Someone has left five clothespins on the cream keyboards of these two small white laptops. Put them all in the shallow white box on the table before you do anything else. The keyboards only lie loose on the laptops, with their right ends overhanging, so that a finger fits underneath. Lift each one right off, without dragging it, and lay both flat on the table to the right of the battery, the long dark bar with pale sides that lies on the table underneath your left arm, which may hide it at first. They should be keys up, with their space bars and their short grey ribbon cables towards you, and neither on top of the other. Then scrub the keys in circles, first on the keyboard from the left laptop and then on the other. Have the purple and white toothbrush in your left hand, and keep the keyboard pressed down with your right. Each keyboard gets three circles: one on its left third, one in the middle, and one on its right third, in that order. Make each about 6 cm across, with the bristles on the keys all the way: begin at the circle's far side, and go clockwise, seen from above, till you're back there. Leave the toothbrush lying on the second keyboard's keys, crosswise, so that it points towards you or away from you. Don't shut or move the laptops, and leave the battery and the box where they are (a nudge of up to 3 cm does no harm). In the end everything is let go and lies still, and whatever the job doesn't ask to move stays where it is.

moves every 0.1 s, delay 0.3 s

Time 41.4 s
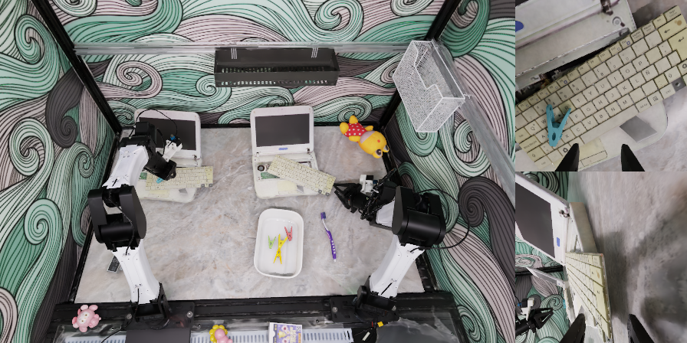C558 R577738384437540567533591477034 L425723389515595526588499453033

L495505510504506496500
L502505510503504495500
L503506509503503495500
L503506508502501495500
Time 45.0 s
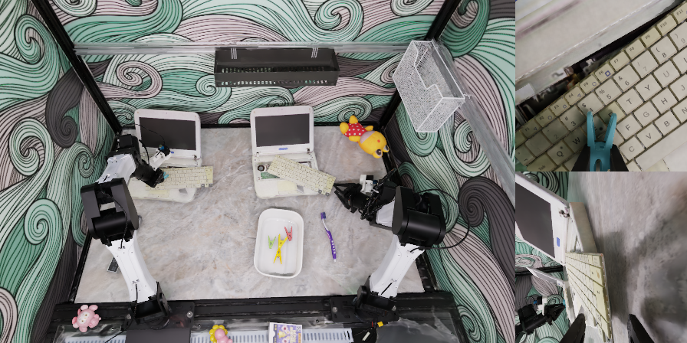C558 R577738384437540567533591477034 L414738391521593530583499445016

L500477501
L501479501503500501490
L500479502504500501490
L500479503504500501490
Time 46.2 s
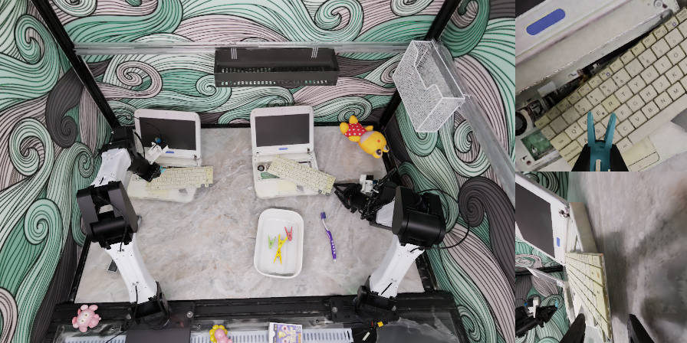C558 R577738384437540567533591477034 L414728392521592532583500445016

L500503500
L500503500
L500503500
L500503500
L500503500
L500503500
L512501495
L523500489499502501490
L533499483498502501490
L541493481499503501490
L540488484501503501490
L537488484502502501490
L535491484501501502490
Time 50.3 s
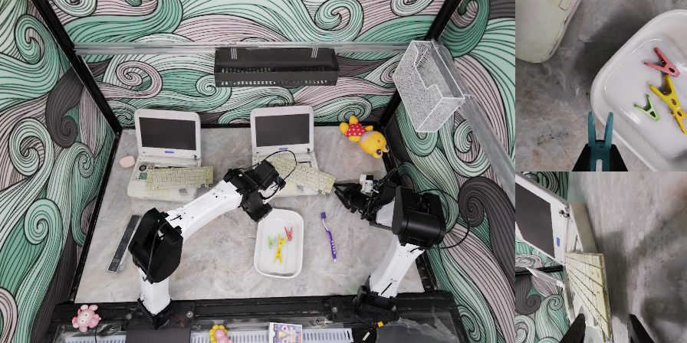C558 R577738384437540567533591477034 L508718349520597516562500421015

L524529487498499504490
L513540492499498503490
L508545499
L503548502
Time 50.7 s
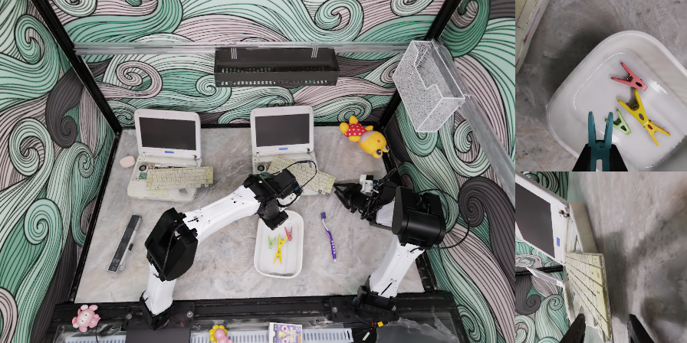C558 R577738384437540567533591477034 L519721343520597513559499420015

L501550503
L501538503
L502524503
L502513503501499500520
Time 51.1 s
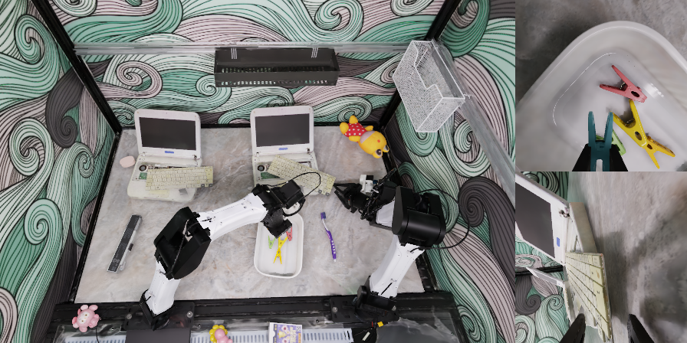C558 R577738384437540567533591477034 L522732342518598512560499420015

L500510502501499501520
L498511500500499502516
L498511500
L497510499
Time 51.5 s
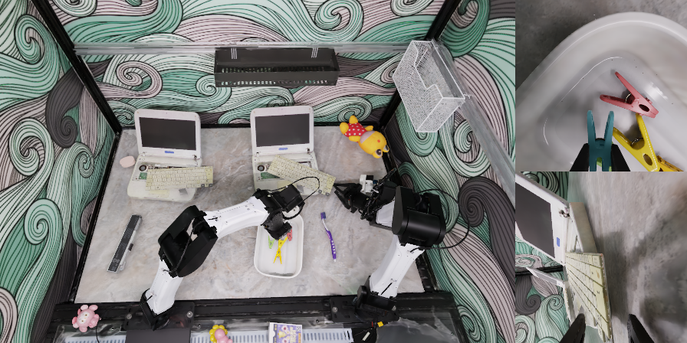C558 R577738384437540567533591477034 L522737342519597512560499420025

L497508498
L497493498
L498479498
L499466498
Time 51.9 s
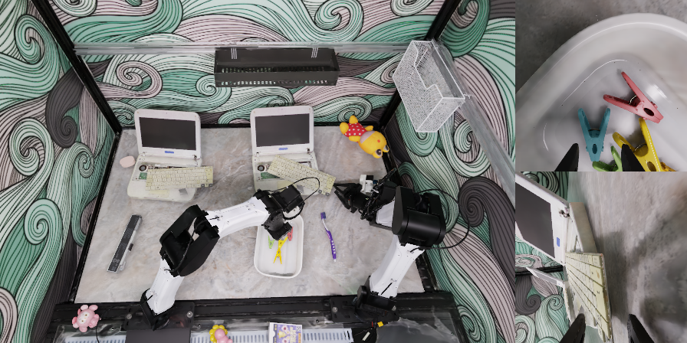C558 R577738384437540567533591477034 L522739343518598513560499420033

L501454500
L502446500
L500444498
L497454497
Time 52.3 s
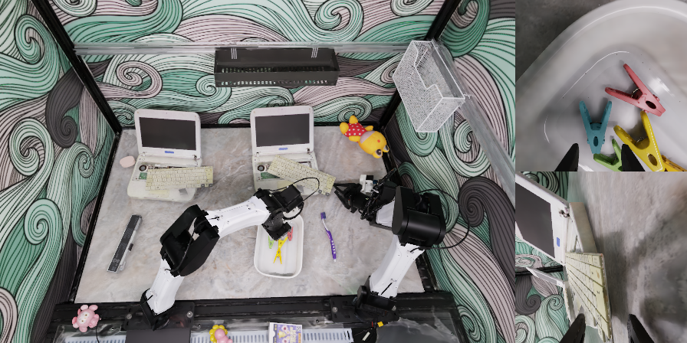C558 R577738384437540567533591477034 L521737342516598512561500421033

L496465496
L496474496
L497478497
L499478498502500497500
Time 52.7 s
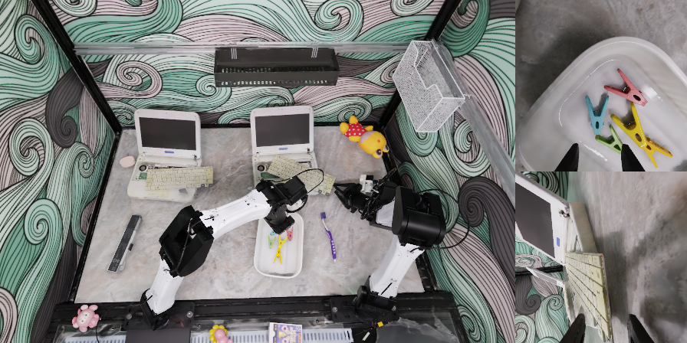C558 R577738384437540567533591477034 L523727343516598512561500421033

L501478499502500497500
L502479500502500497500
L502485500502500497500
L501493500
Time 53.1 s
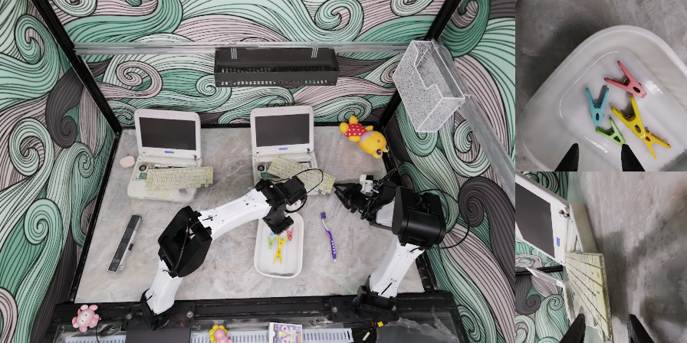C558 R577738384437540567533591477034 L521726342514598511561500421033

hold
L500504499
L499505499
L499505499
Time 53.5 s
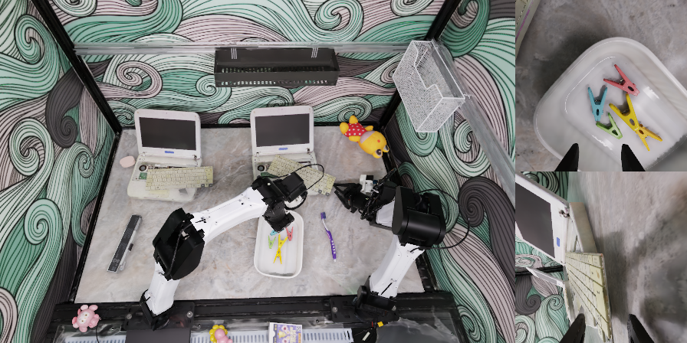C558 R577738384437540567533591477034 L522720343518597513561500421033

L499505499
L499505499
L499505499
L500504500
L501502500
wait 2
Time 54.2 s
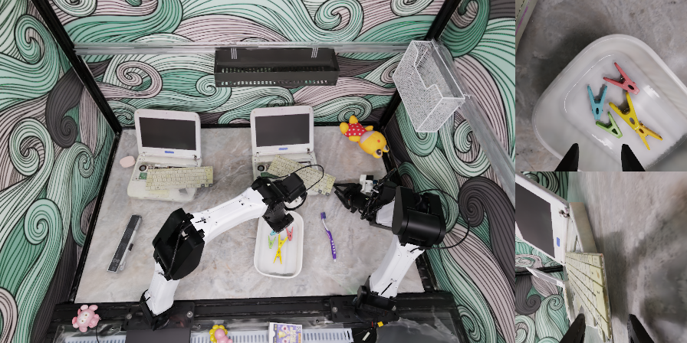C558 R577738384437540567533591477034 L522721342517598513561500421033

R500508499498501500500 L489500499500498500500
R499516497495501500500 L476499498501495500500
R496517500495502500500 L463496497502493499500
R492515504495502500500 L460486501504491497500
R489512509495502500500 L460482507506489495500
R485512513494502500500 L461483509507489495500
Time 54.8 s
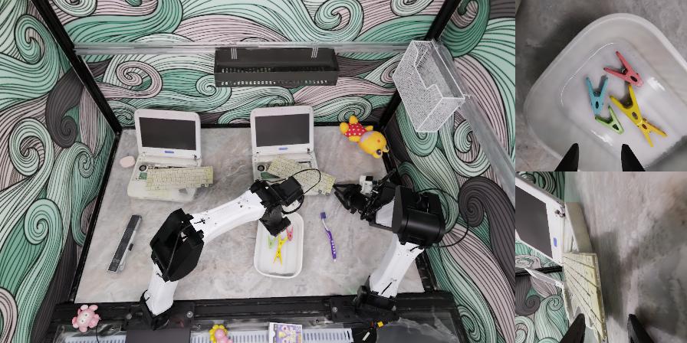C558 R577739384438540567533591476034 L519724340515598512561500421033

R484510515495502500500 L461488506506489497500
R485507516496502500500 L461490505505490497500
R491503513498502500500 L460491505505490497500
R495499510500501500500 L459490504505490497500
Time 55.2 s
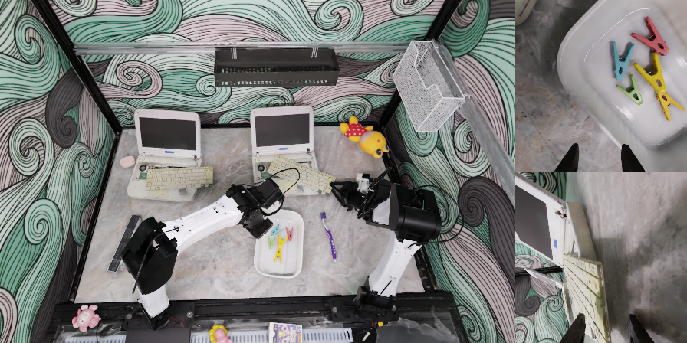C558 R574740388437540567533592477034 L504721338516597516569500428033

R500495506501501499487 L459490504505490498500
R501491506502501499487 L459490504505490498500
R502496504501501499482 L459491503505490498500
R502501502501500499489 L458492502505490499500
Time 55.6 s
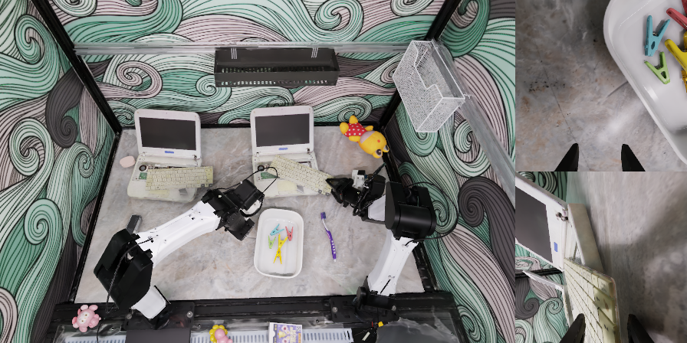C558 R571740391437540567533591477031 L491719337516597520576501435033

R502495503502500500494 L458492502505491499500
R501490503502501501500 L458492502505491499500
R500487502 L457493501504492499500
R499483502502500502500 L458494499504493500500
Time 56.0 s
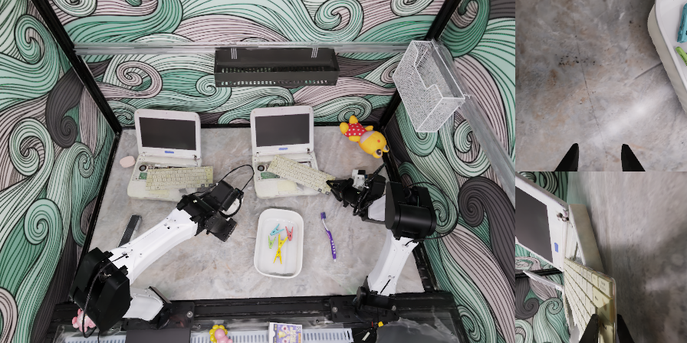C558 R571740391437540567534591477013 L478717336516595525583501444033

R499477502503500503500 L458494497503494500500
R498472502503500504500 L458495495502495500500
R497467501504500505495 L458496494501495500500
R496466501504500505504 L459496493501495499500
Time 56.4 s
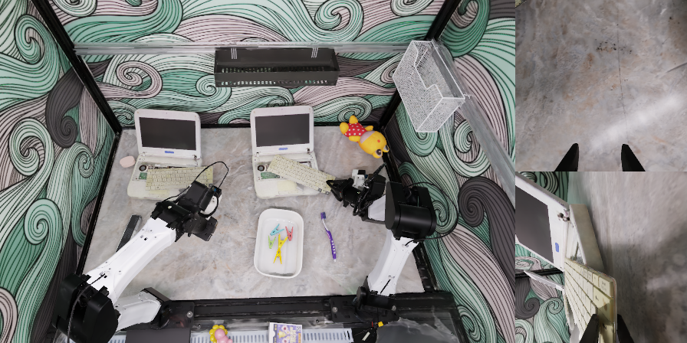C558 R571739391437539567533592477012 L464715337514594532589502455033

R493465500504499505490 L461497492501496499500
R490467499503499505500 L461497492501496499500
R490470499503499505500 L462497492501497499500
R491479499499500504504 L463497492500497498500
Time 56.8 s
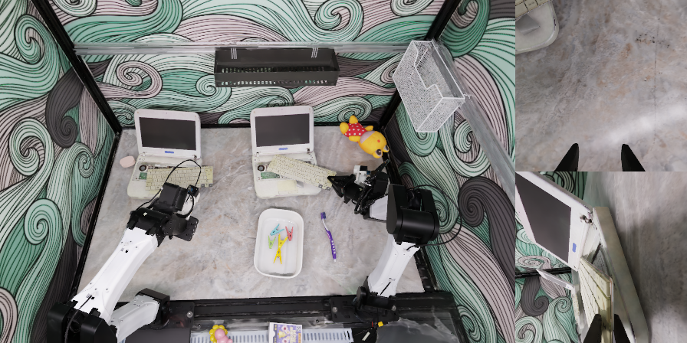C558 R571731392436534569530594481008 L450713336510592537594504465033

R496494498496502504496 L464497491501497498500
R500500498496503503500 L465496491501498498500
R501489498497502502500 L466496491501499498500
R500479498 L466496493502499498500
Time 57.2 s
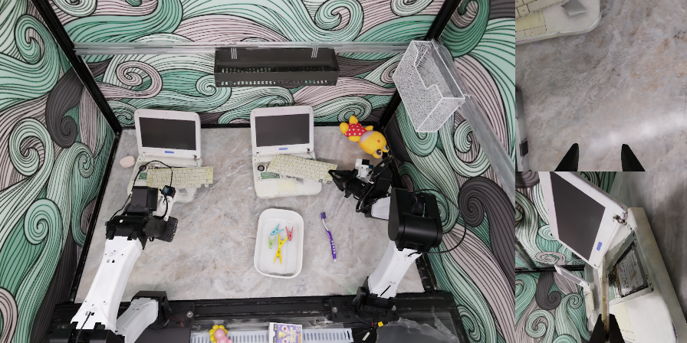C558 R569723393434528570526596487003 L436712335506591540597504476033

R500470498 L467494494502499497500
R500464499 L467493496503499497500
R500469501 L480493499503502498500
R500475504 L483490502504502498500
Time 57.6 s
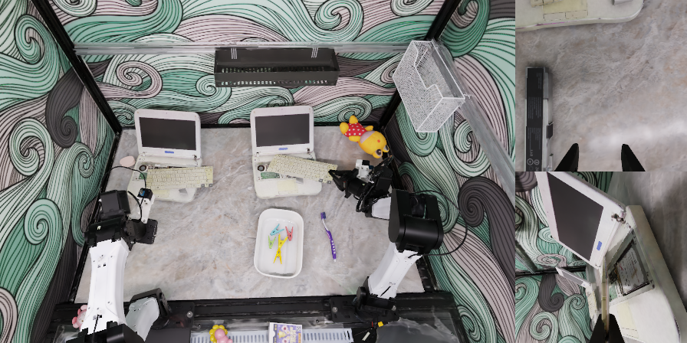C558 R569722392434529569524596483002 L422712332503591542599503486033

R499481504 L483488503504502498500
R499484504 L479488503504500498500
R500482505504500500498 L484490503504501499500
R500481505505500500498 L489491503504502499500
